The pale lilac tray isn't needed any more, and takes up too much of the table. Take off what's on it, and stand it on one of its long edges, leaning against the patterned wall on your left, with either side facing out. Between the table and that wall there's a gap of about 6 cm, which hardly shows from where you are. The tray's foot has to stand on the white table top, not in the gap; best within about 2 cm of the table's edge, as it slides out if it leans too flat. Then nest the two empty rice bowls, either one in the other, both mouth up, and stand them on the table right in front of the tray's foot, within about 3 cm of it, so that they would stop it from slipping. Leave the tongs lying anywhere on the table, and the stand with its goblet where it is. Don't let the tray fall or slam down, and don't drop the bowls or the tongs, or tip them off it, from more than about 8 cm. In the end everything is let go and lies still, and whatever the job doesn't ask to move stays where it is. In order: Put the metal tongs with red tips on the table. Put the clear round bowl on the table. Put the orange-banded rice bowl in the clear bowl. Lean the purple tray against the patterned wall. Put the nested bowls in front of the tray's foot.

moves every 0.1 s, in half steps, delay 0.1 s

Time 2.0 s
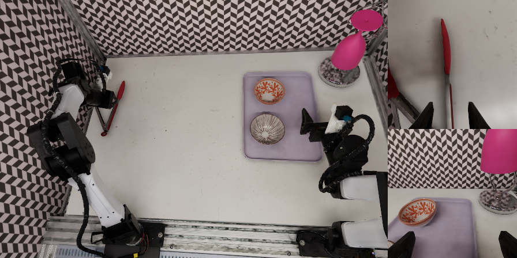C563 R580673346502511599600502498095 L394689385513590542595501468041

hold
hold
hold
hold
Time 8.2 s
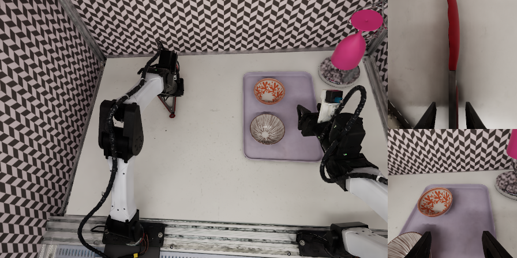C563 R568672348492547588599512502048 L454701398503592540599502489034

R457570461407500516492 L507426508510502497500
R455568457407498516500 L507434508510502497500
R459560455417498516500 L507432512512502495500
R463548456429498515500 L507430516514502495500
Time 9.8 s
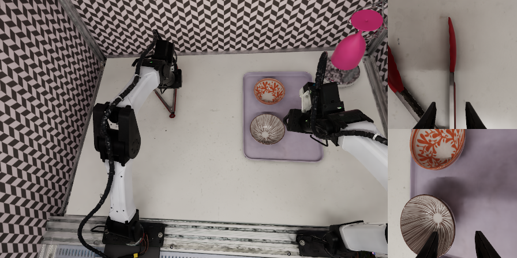C563 R559683342484588545597522492040 L454690399504590544599501489034

L502512500
L500510500
L500510500
L500510500
L500508498
hold
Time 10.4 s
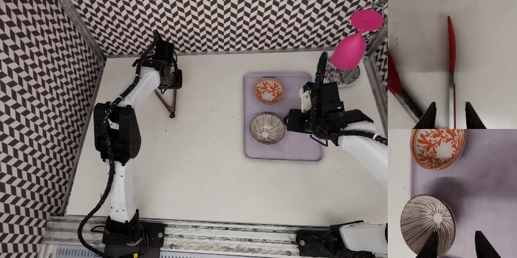C563 R559683342484588546597522492040 L454691400504590544599501488034

hold
hold
R492520499
R482540495
R480558493
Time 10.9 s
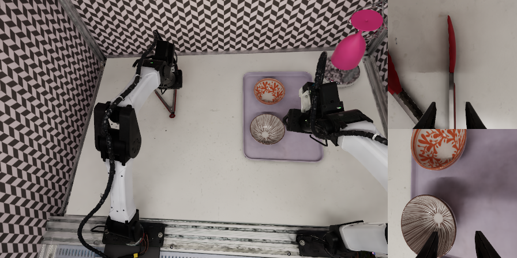C563 R557683343483587546597523493040 L455691400504590544599501488034

R483572489
R490566495
R492556503
R498536504
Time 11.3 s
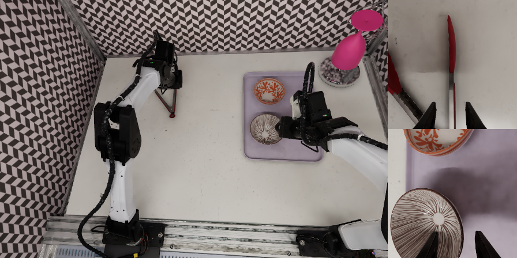C563 R553693341482588544597523494040 L454691400504590544599501488034

R504522504
R508512501504502498460
R508510497502502498460
R510514493500502498482
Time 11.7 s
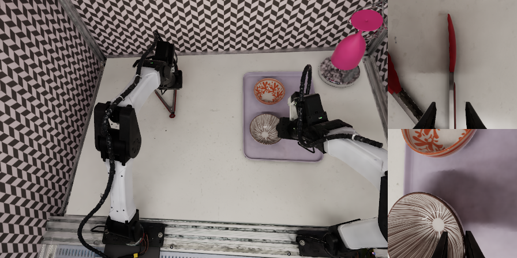C563 R553694342482587546597523493005 L454691399504590544599501488034

R508514493500502498495
R507512491498502498495
R507512489496502498495
R509482489
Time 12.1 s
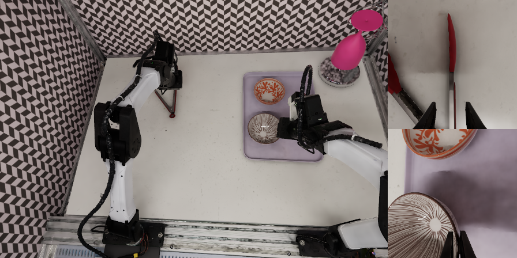C563 R553695343481586547597525493005 L454691399504590544599501488034

R507452489
R490422469496500496495
R469394454
R433398428506500502495
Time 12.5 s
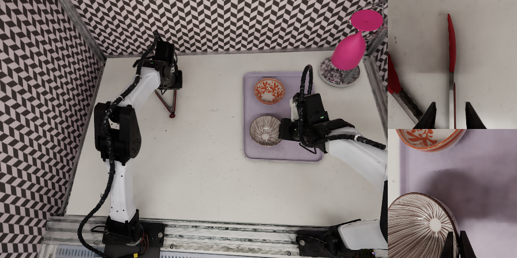C563 R551689336485589543598520493005 L454691399504590544599501488034

R404416410508500503495
R397452393504504504495
R404484384500510504495
R416506385500516502495
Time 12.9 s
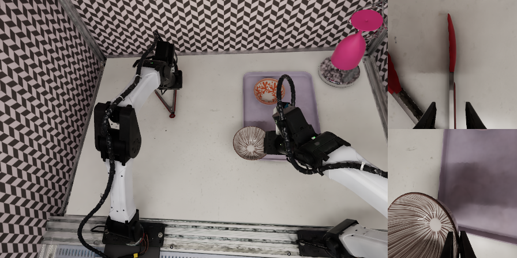C563 R534682320481588543598521501005 L454691399504590544599501488034

R419510395504520504495
R420514409506522506495
R420520419509524509495
R449534457509524509495
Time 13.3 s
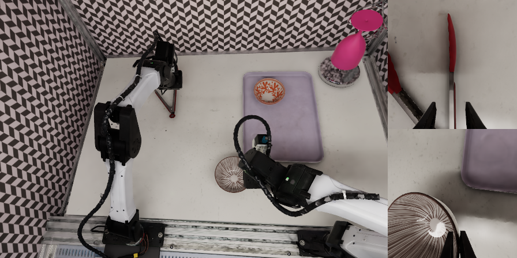C563 R518690297483590540598518502005 L454691399504590544599501488034

R473546488509524509495
R491532517511522509495
R490518525513516509495
R497512516508510503495
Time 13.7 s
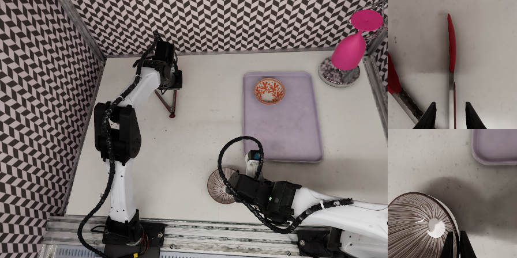C563 R515695297482588545597523495005 L454691399504590544599501488034

R505508510504506500495
R508508503502504496495
R510508503502504496495
R508508501
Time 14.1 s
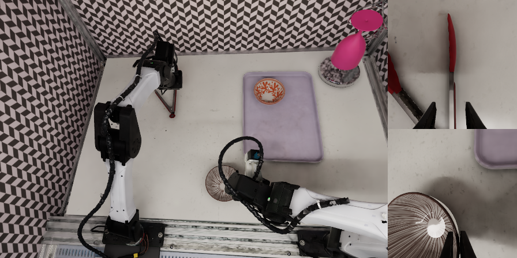C563 R515695298481587546597524495005 L454691399504590544599501488034

R510508503502504496495
R510508501500504494495
R510506501500504494495
R510506501500502494495
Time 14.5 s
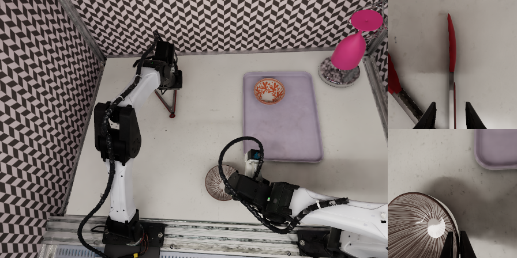C563 R514695298481586546597525493005 L454691399504590544599501488034

R510506499500502494495
R510506499500500494495
R510506499500500494495
R510506499500500494525
R510506497500500494525
R508504497500500494519
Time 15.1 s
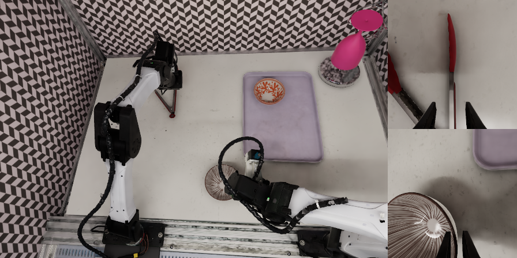C563 R516697298484587546597522493028 L454691399504590544599501488034

R500492500
R494488502
R494490502
R494490502
R502462502
R510434501
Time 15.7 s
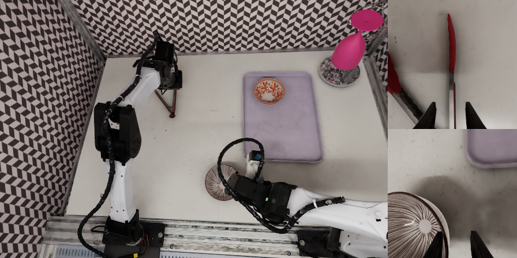C563 R517697297486588546598520492029 L454691399504590544599501488034

R518410535500494498500
R522400567497486490500
R529428604493476478500
R528456616488464469500
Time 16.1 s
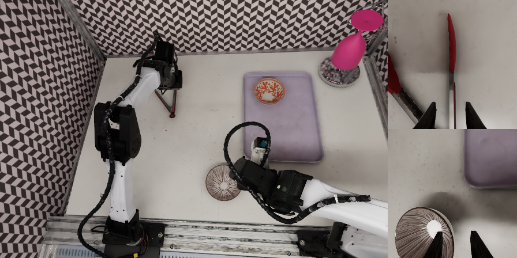C563 R522680311489587548598517492029 L454691399504590544599501488034

R524490621483454463506
R520502623483450463506
R516502625484448465507
R513500631486448469500
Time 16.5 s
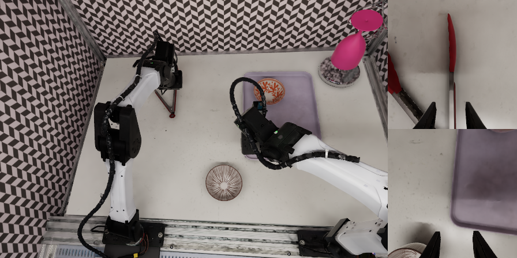C563 R527679332500591541600498505037 L454691399504590544599501488034

R513502635486448469500
R517508635486450469500
R521518631486452467500
R523528629486454467500
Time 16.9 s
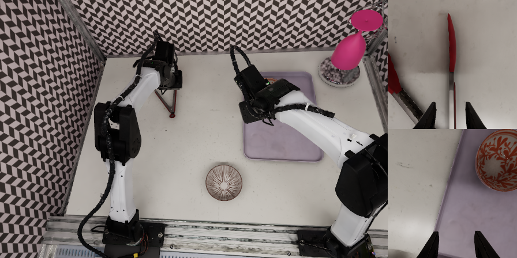C563 R530679360508592537595481526038 L454691399504590544599501488034

R521534607486460471500
R522536587486466473500
R515528543487476483500
R507520514489484491500
